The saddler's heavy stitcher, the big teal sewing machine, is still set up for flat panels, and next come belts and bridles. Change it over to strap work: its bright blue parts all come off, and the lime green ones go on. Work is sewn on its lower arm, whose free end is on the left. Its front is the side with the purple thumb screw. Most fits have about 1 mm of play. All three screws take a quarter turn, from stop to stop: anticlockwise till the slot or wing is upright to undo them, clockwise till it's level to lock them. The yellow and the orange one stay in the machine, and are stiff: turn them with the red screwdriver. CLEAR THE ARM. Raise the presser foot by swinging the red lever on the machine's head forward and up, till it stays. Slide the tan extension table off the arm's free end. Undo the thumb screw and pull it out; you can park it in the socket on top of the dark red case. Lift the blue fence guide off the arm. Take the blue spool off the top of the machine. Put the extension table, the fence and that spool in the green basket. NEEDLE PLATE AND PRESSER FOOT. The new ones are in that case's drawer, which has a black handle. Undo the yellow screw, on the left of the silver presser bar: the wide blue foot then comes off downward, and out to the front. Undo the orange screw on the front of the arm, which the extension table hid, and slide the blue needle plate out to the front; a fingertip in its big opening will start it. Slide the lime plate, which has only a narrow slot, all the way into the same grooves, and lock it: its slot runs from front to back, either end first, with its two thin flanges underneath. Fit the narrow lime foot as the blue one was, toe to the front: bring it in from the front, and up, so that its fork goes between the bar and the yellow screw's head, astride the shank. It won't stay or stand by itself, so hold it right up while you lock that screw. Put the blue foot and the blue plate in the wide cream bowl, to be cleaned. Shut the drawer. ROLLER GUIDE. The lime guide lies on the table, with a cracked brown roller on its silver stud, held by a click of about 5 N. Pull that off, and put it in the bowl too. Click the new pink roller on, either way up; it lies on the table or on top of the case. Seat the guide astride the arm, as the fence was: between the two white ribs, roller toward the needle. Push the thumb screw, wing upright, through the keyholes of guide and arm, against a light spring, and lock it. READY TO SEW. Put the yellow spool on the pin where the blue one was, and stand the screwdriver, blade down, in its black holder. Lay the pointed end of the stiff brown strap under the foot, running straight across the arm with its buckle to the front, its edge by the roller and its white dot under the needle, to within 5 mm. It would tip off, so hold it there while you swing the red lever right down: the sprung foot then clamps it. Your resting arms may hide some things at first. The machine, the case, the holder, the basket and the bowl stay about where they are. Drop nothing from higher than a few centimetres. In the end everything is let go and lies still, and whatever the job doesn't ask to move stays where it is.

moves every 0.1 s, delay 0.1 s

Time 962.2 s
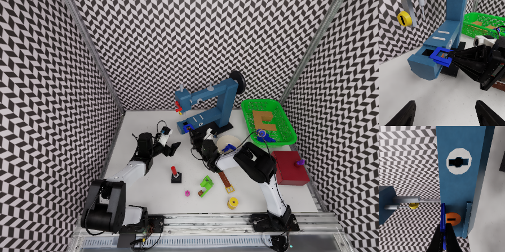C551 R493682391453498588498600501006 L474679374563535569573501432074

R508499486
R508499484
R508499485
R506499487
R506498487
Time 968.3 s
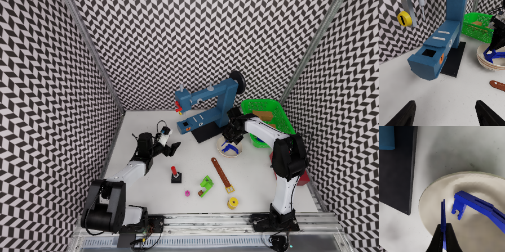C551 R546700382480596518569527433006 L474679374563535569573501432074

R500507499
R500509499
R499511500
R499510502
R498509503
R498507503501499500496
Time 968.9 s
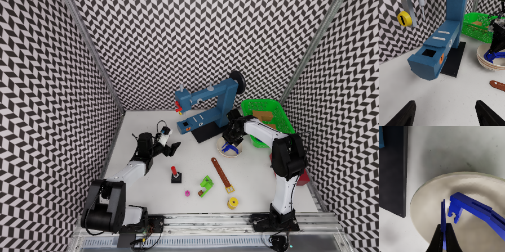C551 R547704381481597516569525432006 L474679374563535569573501432074

R498504503
R498502503
R498500503
R498500503
R499500503
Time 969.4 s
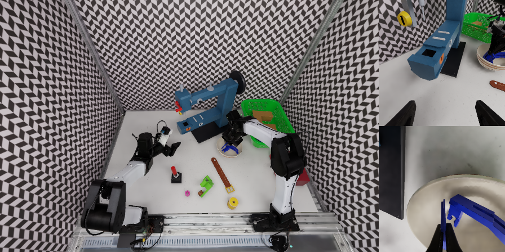C551 R546705381481597517570525433006 L474679374563535569573501432074

hold
hold
hold
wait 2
R500499500500500500516
R500499500500500501516
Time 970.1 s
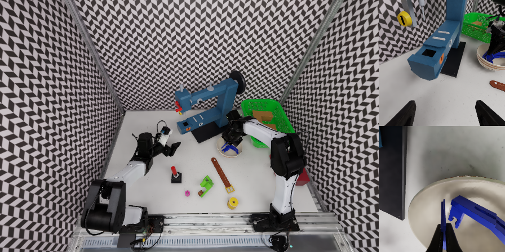C551 R546705381481597517570526433007 L474679374563535569573501432074

R500499500500500501513
hold
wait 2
R502484497
R504468495
R513459489499504499500
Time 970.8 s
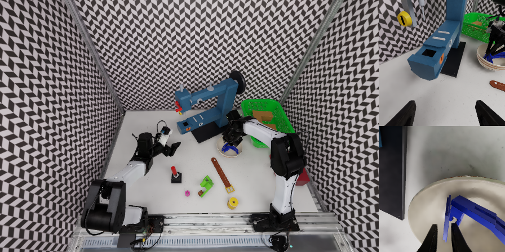C551 R547705381481597516570525433020 L474679374563535569573501432074

R522453485500508499500
R532460477498513498500
R539470473497517497500
R536483473496516496500
R537492470494518495500
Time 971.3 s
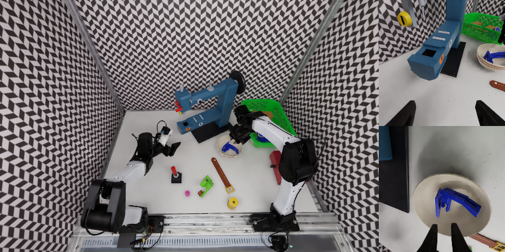C551 R556693375484597517562523425020 L474679374563535569573501432074

R538493471494519495500
R534492474495517495500
R537490474496518494500
R538490472496519494500
R534492473496518495500
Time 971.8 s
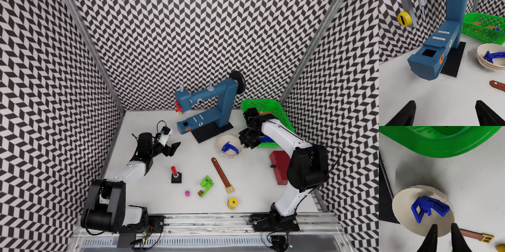C551 R569692368492599513547515413020 L474679374563535569573501432074

R536492471495519494512
R537493470495520494512
R532494472496517494507
R535495470495518493500
R537495470495519493500
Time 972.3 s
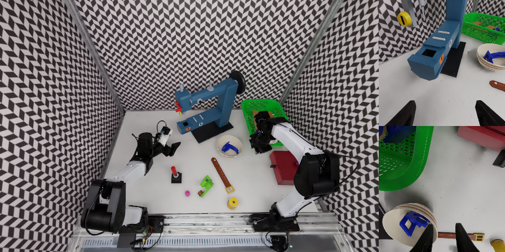C551 R581691360499600509529509405032 L474679374563535569573501432074

R532496473496517494500
R535497472495519493500
R534497473495518493500
R530497476495516494500
R528500477495515494500
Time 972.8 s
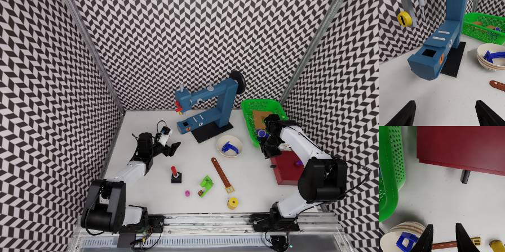C551 R592692353506600504511503401032 L474679374563535569573501432074

R522502479496512495500
R520504480496511495500
R515501484497509496500
R510502489499506496500
R507503492500504497500
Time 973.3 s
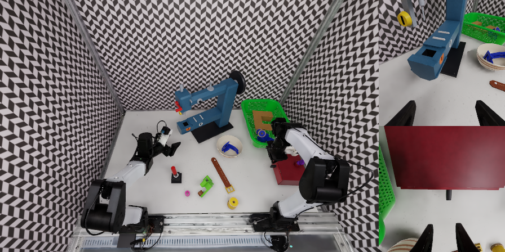C551 R600694349509600498499498400032 L474679374563535569573501432074

R506505492500503497500
R506504494500503497500
R506504495500503497500
R506505495500503497500
R506505494500503498500
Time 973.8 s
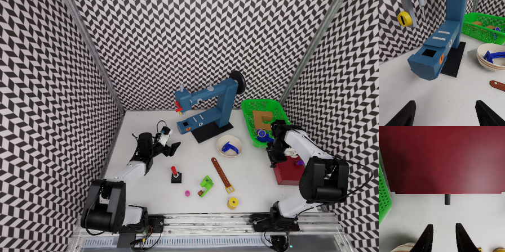C551 R600697348510599498498498400032 L474679374563535569573501432074

R505503494500503498500
R505500494500503498500
R504499495500502498500
R503498494499502498500
R503498494499502498500
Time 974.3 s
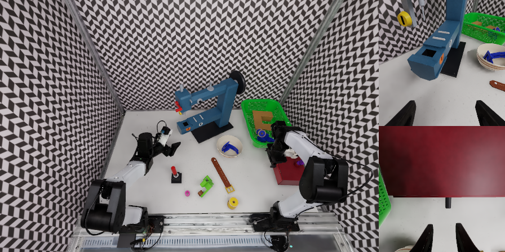C551 R601699348510599499498499400032 L474679374563535569573501432074

R503498494499502498500
R502498494
R502497495
R501498497
R500499498
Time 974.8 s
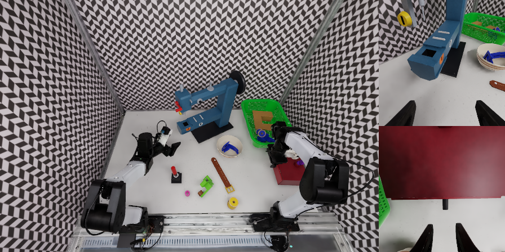C551 R602698347512599498496499400032 L474679374563535569573501432074

hold
hold
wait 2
R503506501
R506510500501500499500
R508514500
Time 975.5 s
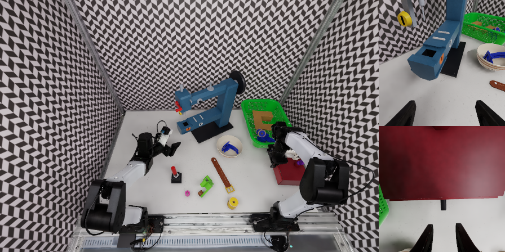C551 R602699346512599497495498400032 L474679374563535569573501432074

R507511502502500499500
R506509505503499499500
R504508507503499500500
R504510505
R504510505
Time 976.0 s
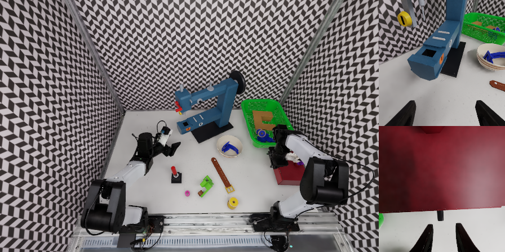C551 R604703345513599498492499400032 L474679374563535569573501432074

R503512504
R502511505
R501509505
R501507505
R501506504
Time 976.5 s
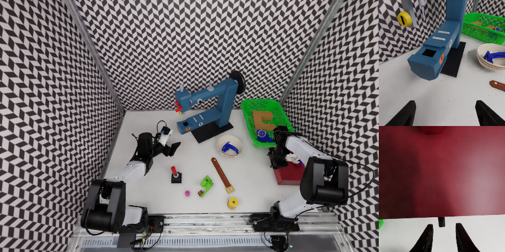C551 R605704345513599499492500400032 L474679374563535569573501432074

R501506502
R500506501
R499504501
R499502501
hold
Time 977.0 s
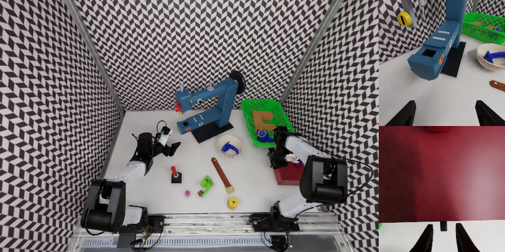C551 R605706346513599499494500400032 L474679374563535569573501432074

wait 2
R499503500
R500506500
R500509500
R500510500
R501510500
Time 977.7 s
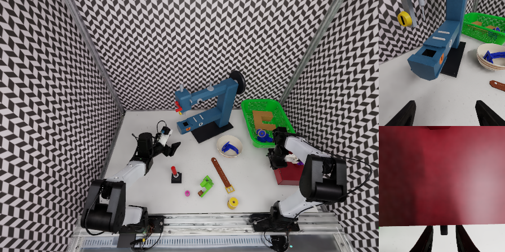C551 R605708346513599498494499400032 L474679374563535569573501432074

R501509500
R501506501
R500503501
hold
hold
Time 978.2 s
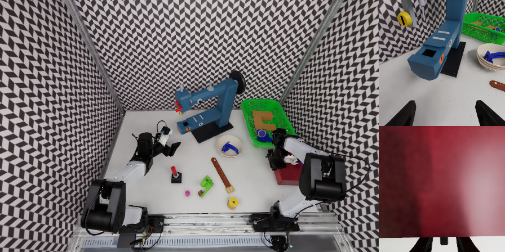C551 R605710346513599499494500400032 L474679374563535569573501432074

hold
R500501499501500500468
R500501499500500500468
R500500499500500500488
R500500500501500500492
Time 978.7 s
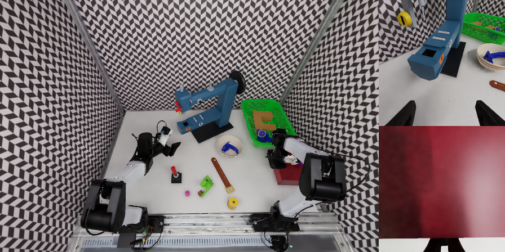C551 R605710346513599499495500400010 L474679374563535569573501432074

R500500500501500500492
R500500500501501500492
R489500501
R478500501
R469500501
R464500502
R464500502
R465500502
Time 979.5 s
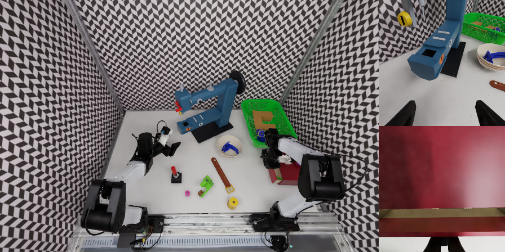C551 R596710346513599499495500400010 L474679374563535569573501432074

R476500501
R478500502
R479500502500503500491
R477500503
R483500503500503500492
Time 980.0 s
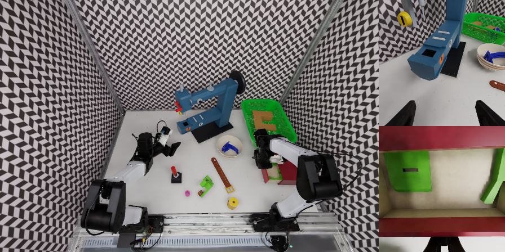C551 R586710346513599500497500400010 L474679374563535569573501432074

R486500503
R487500503
R486500503
R486500503500503501492
R487500503500503501492
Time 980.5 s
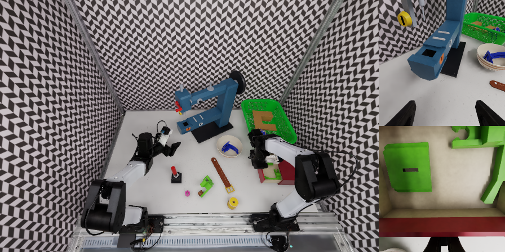C551 R582710346513599500497500400010 L474679374563535569573501432074

R487500503
R487500503500503501492
R489500503500503501492
R492500503500503501492
R494500503
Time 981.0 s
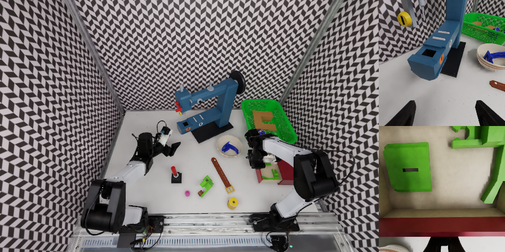C551 R580710347513599500497500400010 L474679374563535569573501432074

R494500503
R494500503
R495500502
R497499502
R498499501
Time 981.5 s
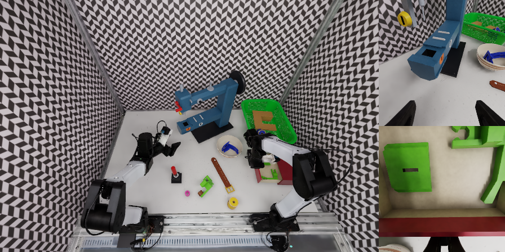C551 R579710347513599499496500400010 L474679374563535569573501432074

hold
R499500501500501500523
R500500501500501500523
R501500500500500500519
R502497501
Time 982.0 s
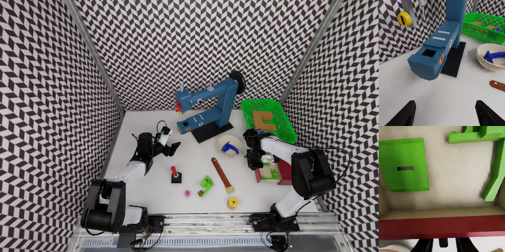C551 R578711347512599498492499400032 L474679374563535569573501432074

R502496501501497499500
R502496501501497499500
R502497501501497499500
R502482501
R501468500
R505456500
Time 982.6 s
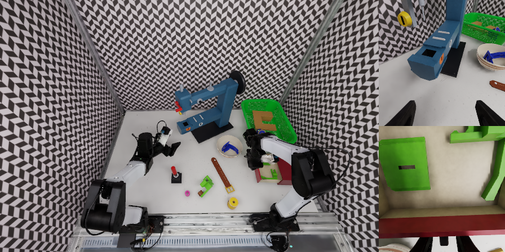C551 R578708348511599500493500400032 L474679374563535569573501432074

R509454495
R518459490497500498500
R525463486495500497500
R531465486495500497500
R531464487495499497500
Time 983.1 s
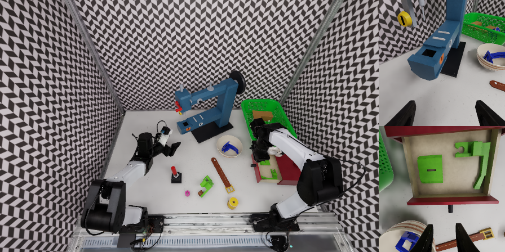C551 R583691350511599503493503400032 L474679374563535569573501432074

R521475488496498498500
R512487489496497498500
R505497489496497498500
R503499492497498498500
R503499495
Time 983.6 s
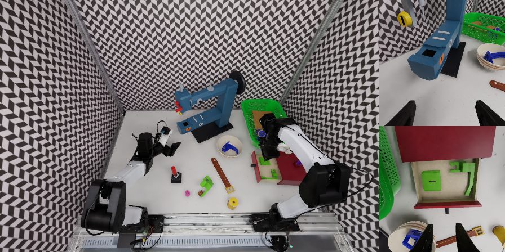C551 R588685348511599501493501400032 L474679374563535569573501432074

R503499496
R502499497
R502499498
R501500498
hold
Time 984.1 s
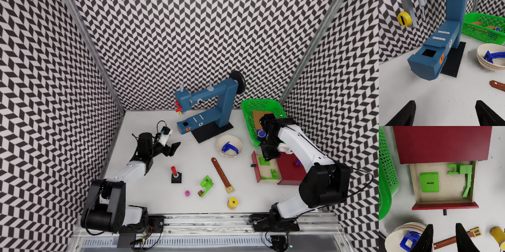C551 R588685347513599499494500400032 L474679374563535569573501432074

hold
hold
hold
hold
hold
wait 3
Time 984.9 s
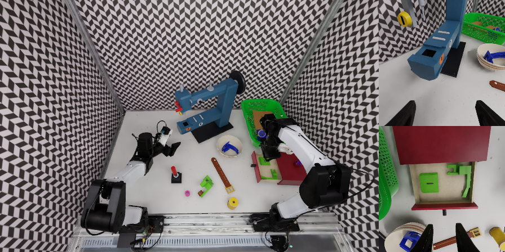C551 R588685347513599499494500400032 L474679374563535569573501432074

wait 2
R501501502500492501500
R503502503499484502500
R504503504499477502500
R504503505499474503500
R504503506499472503500
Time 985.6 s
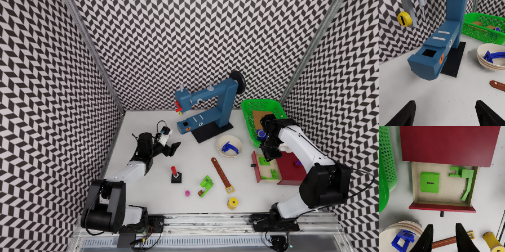C551 R590686347513599499512498401032 L474679374563535569573501432074

R503503508500471504500
R503503509500470504500
R502504509500470504500
R502504510499470504500
R501505510499470504500
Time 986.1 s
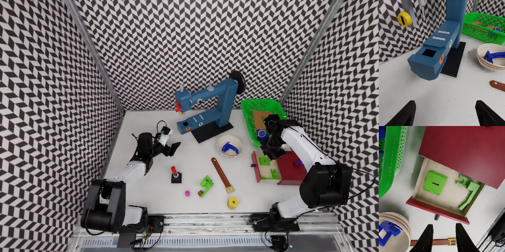C551 R592687349511599501544496410032 L474679374563535569573501432074

R502506510499470504538
R502508510499469504538
R502510510498469504520
R501511510498469504500
R501511511498470504500
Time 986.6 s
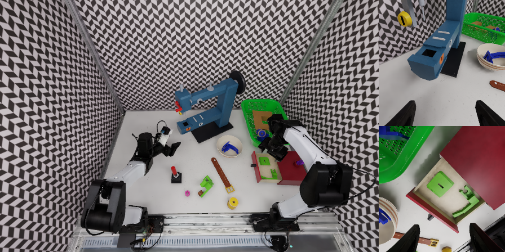C551 R594688350508600502573495432070 L474679374563535569573501432074

R501512511498470504500
R502512511498470504500
R502512511498469504500
R503512512498469504500
R503512513498469504500
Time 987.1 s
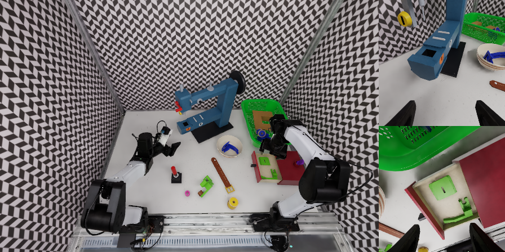C551 R596691352506600501592495461070 L474679374563535569573501432074

R504513515498471504500
R504513516499472504500
R502513516500479504500
R500512515502486504500
R498511513502491504500
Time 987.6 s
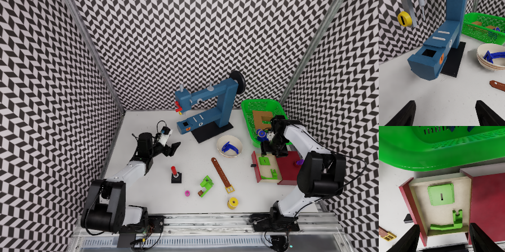C551 R598696355505600499599495489070 L474679374563535569573501432074

R498512511502495504500
R498514508501497504500
R498516506500498504500
R498516506500498504500
R498513506500499504500
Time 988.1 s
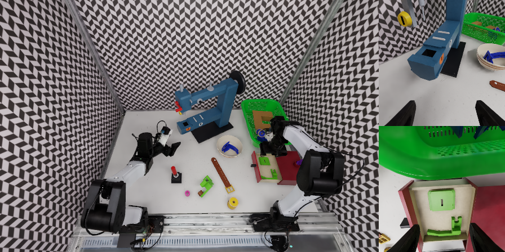C551 R598698356505600500600495494070 L474679374563535569573501432074

R497510506500499504500
R497507506500500504500
R497506505500500504500
R497506505500500504500
R497506505500500504500
